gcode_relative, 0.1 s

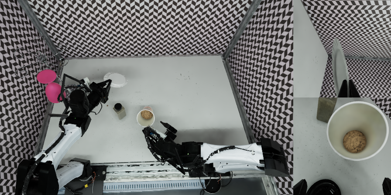R 159 -46 135, 73 41 -55, 66 -64 40, 93. L 367 167 259, 84 -53 -8, 8 -3 100, 3. Camera -88 5 927, 48 -1 -88, -3 -100 0

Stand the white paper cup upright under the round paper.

T1 G91 G1 X0.3 Y2.7 Z1.7 A0.3 B-2.8 C-0.6 S94.4
T2 G91 G1 X0.0 Y0.0 Z0.0 A0.0 B0.0 C0.0 S0.0
